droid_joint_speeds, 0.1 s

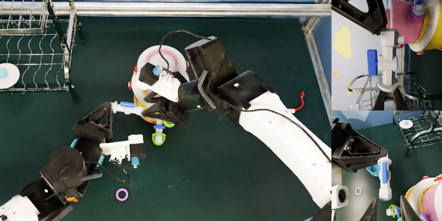R joints 32 94 81 -38 -39 -34, 305 1 240, 10 79 -60, 98 -17 -6, 34. L joints -46 69 23 41 -27 89, 305 95 226, 94 -33 -6, -6 4 -100, 13. Camera -4 4 866, 43 -6 -90, -3 -100 5

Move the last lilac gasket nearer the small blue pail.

[0.05, 0.04, -0.02, 0.10, 0.03, 0.05, 0.64, 0.00, 0.00, 0.00, 0.00, 0.00, -0.01, 1.00]
